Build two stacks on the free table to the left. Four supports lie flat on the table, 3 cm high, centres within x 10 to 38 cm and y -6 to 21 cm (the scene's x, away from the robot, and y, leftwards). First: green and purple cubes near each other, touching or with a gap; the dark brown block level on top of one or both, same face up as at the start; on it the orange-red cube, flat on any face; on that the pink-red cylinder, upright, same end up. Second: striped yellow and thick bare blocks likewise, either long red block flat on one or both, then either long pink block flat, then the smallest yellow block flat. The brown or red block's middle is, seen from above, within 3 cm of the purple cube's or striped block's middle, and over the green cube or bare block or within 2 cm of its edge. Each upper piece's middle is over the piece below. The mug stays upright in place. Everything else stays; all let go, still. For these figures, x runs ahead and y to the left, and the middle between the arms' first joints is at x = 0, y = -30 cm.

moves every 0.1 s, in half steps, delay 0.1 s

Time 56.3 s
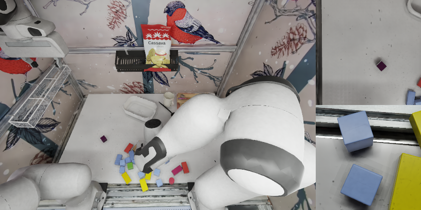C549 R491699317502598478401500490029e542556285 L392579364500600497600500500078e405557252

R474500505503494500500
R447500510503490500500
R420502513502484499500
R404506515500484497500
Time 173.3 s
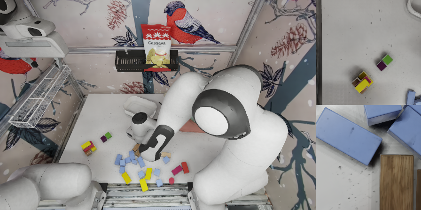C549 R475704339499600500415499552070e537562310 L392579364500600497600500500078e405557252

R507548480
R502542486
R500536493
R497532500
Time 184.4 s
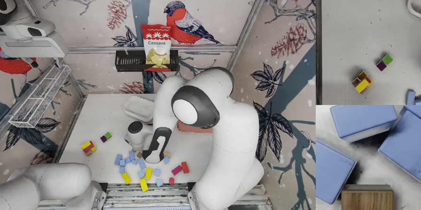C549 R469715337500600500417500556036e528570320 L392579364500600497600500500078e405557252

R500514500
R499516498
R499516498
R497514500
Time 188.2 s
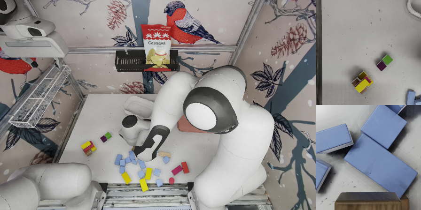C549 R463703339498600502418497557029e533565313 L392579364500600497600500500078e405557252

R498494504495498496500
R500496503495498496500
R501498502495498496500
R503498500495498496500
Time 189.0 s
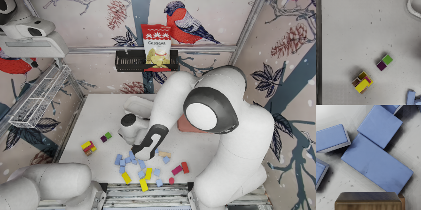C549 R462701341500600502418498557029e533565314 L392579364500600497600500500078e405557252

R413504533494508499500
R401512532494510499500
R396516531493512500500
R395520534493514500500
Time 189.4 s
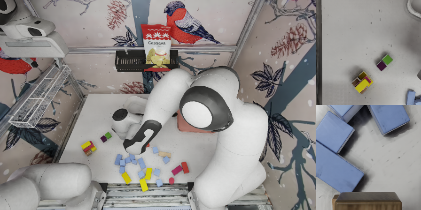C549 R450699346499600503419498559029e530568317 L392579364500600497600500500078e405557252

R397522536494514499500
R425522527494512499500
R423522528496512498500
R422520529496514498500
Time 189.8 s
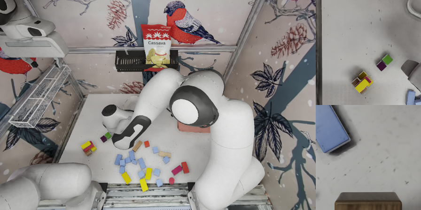C549 R438699351498600501422498562029e524573322 L392579364500600497600500500078e405557252

R411516535496514498500
R428516527496512498500
R424518529496512498500
R420520530496514498500
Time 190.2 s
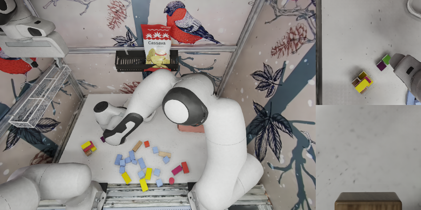C549 R427698355499600501424498565029e519579325 L392579364500600497600500500078e405557252

R409520536497514500500
R428520527497512500500
R426532525497512500500
R434542525498512497500
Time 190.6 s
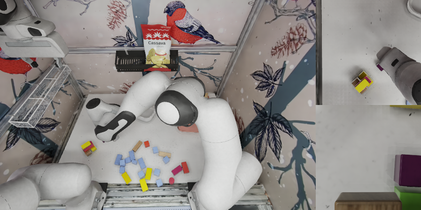C549 R416698360498600501427498569029e513586328 L392579364500600497600500500078e405557252

R434546525498512497500
R446542521498510497500
R460548513499508498500
R474550509499508498500
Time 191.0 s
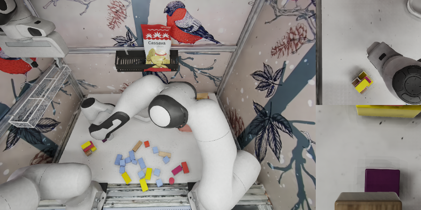C549 R410702362499600500429499570029e509592330 L392579364500600497600500500078e405557252

R485550506499506498500
R489546506
R489536506
R490528503
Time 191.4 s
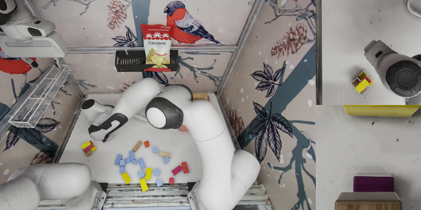C549 R409706363499600499430500571029e507595331 L392579364500600497600500500078e405557252

R490522503
R491518502
R492518503
R492518503
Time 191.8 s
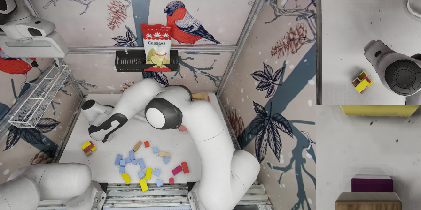C549 R409706363499600499430500571029e506596331 L392579364500600497600500500078e405557252

R494518502
R494520502
R496520501
R497516502
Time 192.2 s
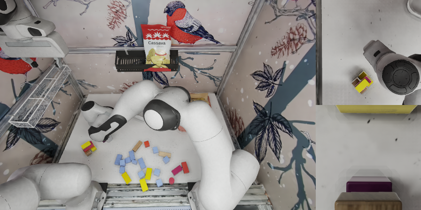C549 R408709363500600499431501572029e505597331 L392579364500600497600500500078e405557252

R498514504
R498510504
R500508503
R500504503
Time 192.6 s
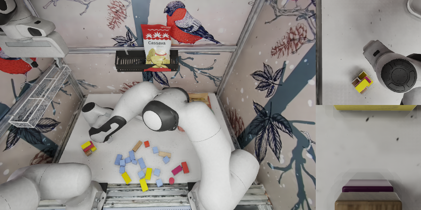C549 R408711363500600499431501572029e504599331 L392579364500600497600500500078e405557252

R500502503
hold
hold
hold
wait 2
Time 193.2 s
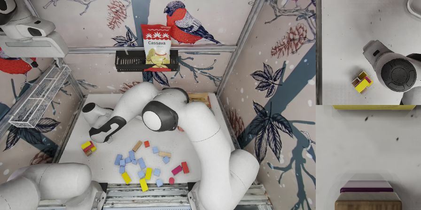C549 R408712363500600499431501572029e504599331 L392579364500600497600500500078e405557252

R501500502503500500531
R501500502503500500531
R503500500502500499523
hold
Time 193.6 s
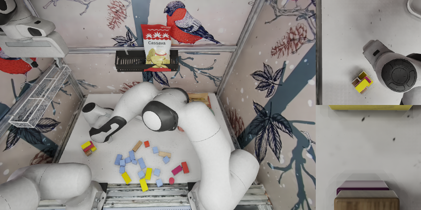C549 R408712363499600500431500572061e504599331 L392579364500600497600500500078e405557252

hold
hold
hold
hold
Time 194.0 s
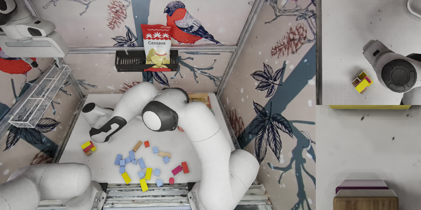C549 R407711363499600500431499572059e505598331 L392579364500600497600500500078e405557252

hold
R503484498
R503468498
R503434498
R506398498
R535394493499504498494
R564400489497508500494
R592420483494512499490
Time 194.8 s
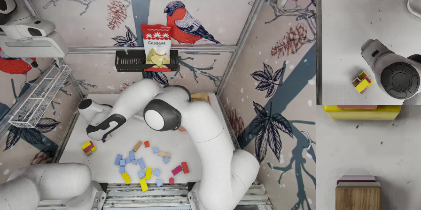C549 R408700364499600503431497573048e508593329 L392579364500600497600500500078e405557252

R613448477493514498500
R620466472493516500500
R620478470492518503500
R596484471492514503500
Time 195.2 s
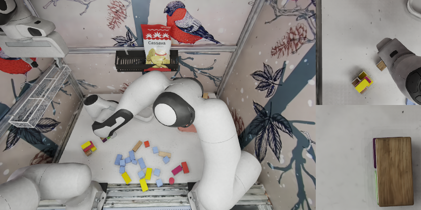C549 R422695363501600503436498577044e515583327 L392579364500600497600500500078e405557252

R597482472492514503500
R595480473495516504500
R602480473495518504500
R588480477495516504500
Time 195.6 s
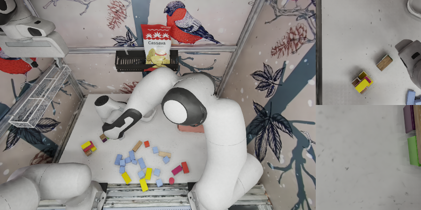C549 R436695361501600502441499581044e523575323 L392579364500600497600500500078e405557252

R592478476495516504500
R594478475495516504500
R602478473496516505500
R588480477496514505500
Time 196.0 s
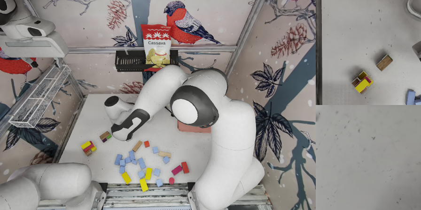C549 R446695360501600501446500584044e528570320 L392579364500600497600500500078e405557252

R592480479498514504500
R594480479498514504500
R603480477498516504500
R586480481498512504500
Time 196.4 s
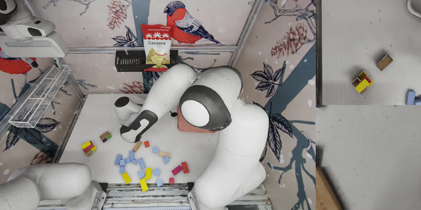C549 R458694358501600501453500588044e533565315 L392579364500600497600500500078e405557252

R590480480498510504500
R587480482498508504500
R585482483498508504500
R579484485500508503500
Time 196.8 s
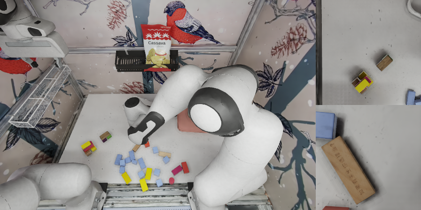C549 R470694356501600500458500591044e537562309 L392579364500600497600500500078e405557252

R563484487500506503500
R553484487
R543486490499502506500
R538486491
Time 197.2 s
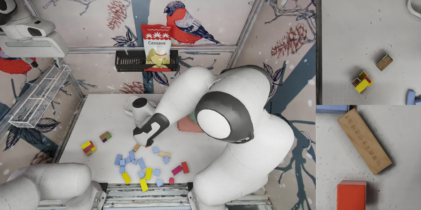C549 R477693355501600500462501592044e540559305 L392579364500600497600500500078e405557252

R535488493501502504500
R532488493
R531488494501502504500
R531488494
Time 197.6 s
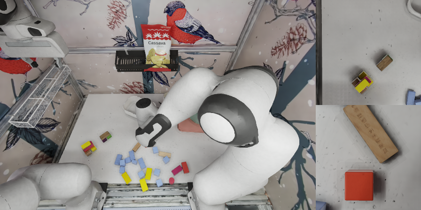C549 R481693355501600500463500593044e541559302 L392579364500600497600500500078e405557252

R529488496
R522488496
R518488497
R513488498
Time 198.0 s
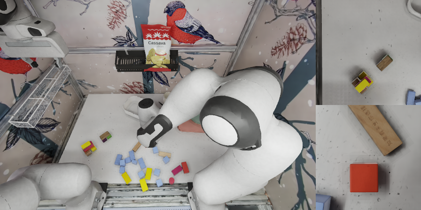C549 R483693354501600500464500593044e541558301 L392579364500600497600500500078e405557252

R512490499
R510490497
R510492497
R509492498
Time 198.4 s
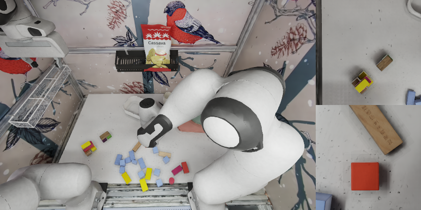C549 R484692354500600500464500593044e542558300 L392579364500600497600500500078e405557252

R504496499
hold
hold
R496502501
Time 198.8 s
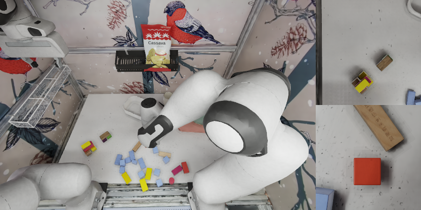C549 R485691354499600501463499593044e542557299 L392579364500600497600500500078e405557252

R496502501
R496502501
R496502501
R496502501
R496502501
R496502501
R485526496
R475548494
R467576490
R463596488
R463598488
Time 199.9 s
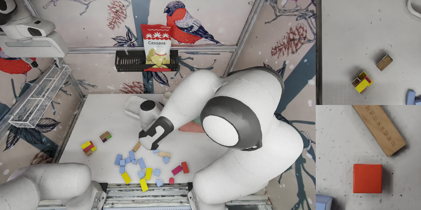C549 R482697352499600502462498593044e540559304 L392579364500600497600500500078e405557252

R471594494
R478582501
R485566506
R489544508
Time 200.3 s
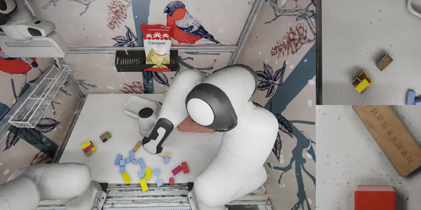C549 R479708351498600499463500593044e536565315 L392579364500600497600500500078e405557252

R490526507
R492514506
R494508505
R497508502
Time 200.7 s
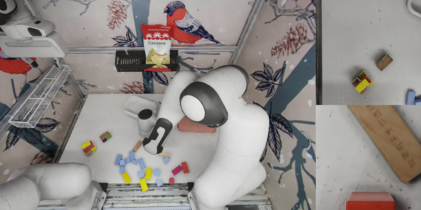C549 R479711352499600500463500593044e534567319 L392579364500600497600500500078e405557252

R498508501
R500516500
R500520500
R500518500
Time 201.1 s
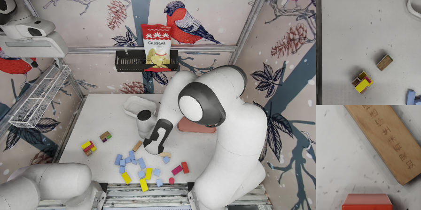C549 R479712352499600501463499593044e533568320 L392579364500600497600500500078e405557252

R497518500
R497518500
R498514501
R498512501
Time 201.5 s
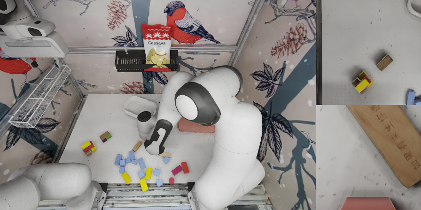C549 R479715352500600500463500593044e531570321 L392579364500600497600500500078e405557252

R498512501
R498510501
R498510501
R497508500
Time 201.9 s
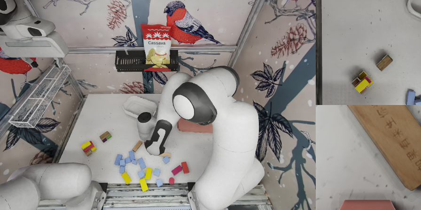C549 R479717352500600500463500593044e530571323 L392579364500600497600500500078e405557252

R497504500
hold
hold
hold
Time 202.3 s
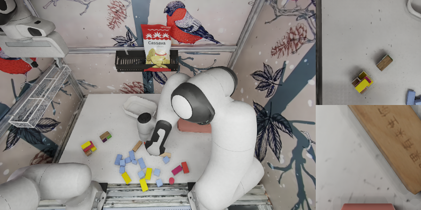C549 R478717352499600500463500593044e529571323 L392579364500600497600500500078e405557252

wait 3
R503498500500500500494
R503498500500500500494
R503498500500500500487
R503498500500500500487
R503498500500500500487
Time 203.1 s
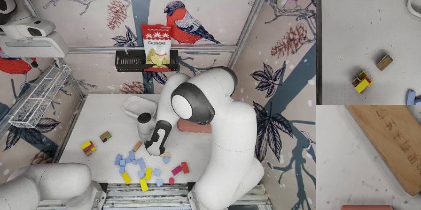C549 R478717352499600500463500593029e529571323 L392579364500600497600500500078e405557252

R503498500500500500487
R503498500500500500494
R503498500500500500494
R503486500500500500494
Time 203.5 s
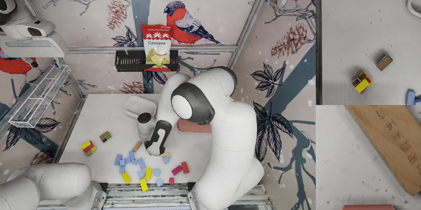C549 R478717352499600500463500593028e530571323 L392579364500600497600500500078e405557252

R503474500500500500504
R502454499
R503434498
R496412498
